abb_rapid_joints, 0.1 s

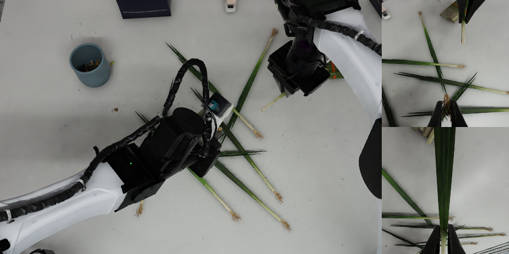R joints 20 127 114 -80 -7 68, 388 -137 98, -8 10 -99, -74 -67 0, 6. L joints -49 87 48 -4 -5 -4, 285 9 113, 54 -49 -68, -67 -74 0, 12. Camera 12 -1 876, 35 7 -93, 4 -100 -6
T_ROB_R: MoveAbsJ [20.1,126.5,114.5,-79.5,-6.8,67.9], vmax, fine, tool0;
T_ROB_R: g_MoveTo 6.3;
T_ROB_L: MoveAbsJ [-48.7,86.8,47.7,-3.6,-5.0,-4.0], vmax, fine, tool0;
T_ROB_L: g_MoveTo 12.3;

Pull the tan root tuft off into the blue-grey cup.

T_ROB_R: MoveAbsJ [11.7,134.4,124.3,-76.8,-3.8,78.8], vmax, fine, tool0;
T_ROB_R: g_MoveTo 4.2;
T_ROB_L: MoveAbsJ [-31.3,88.4,58.9,-28.6,11.2,18.8], vmax, fine, tool0;
T_ROB_L: g_MoveTo 10.4;
